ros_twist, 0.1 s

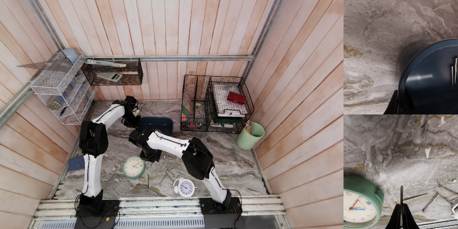R 217 42 74, 0 -1 -100, -25 -97 1, 2. L 459 161 55, 11 -19 -98, -7 -98 18, 5. Camera -119 -63 882, 63 -1 -77, -2 -100 -1

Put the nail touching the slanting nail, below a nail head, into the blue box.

right_twist: {linear: {x: 0.027, y: -0.007, z: 0.013}, angular: {x: 0.02, y: -0.03, z: 0.09}}
right_gripper: {position: 0.000}
left_twist: {linear: {x: 0.000, y: 0.000, z: 0.000}, angular: {x: 0.00, y: 0.00, z: 0.00}}
left_gripper: {position: 0.000}
